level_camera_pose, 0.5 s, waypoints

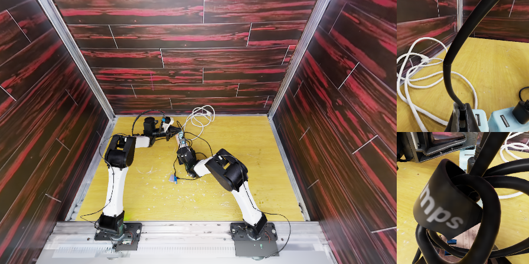R -93 860 549, -26 50 83, 95 -2 30, 48. L -126 799 664, 94 15 29, 30 -1 -96, 9. Camera 891, -1 78 63, 100 1 0
R477715387474550583595498530048 L469700416594515529530499404009

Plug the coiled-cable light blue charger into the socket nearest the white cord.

R477715387474550583595498530004 L469700416594518530531497405025
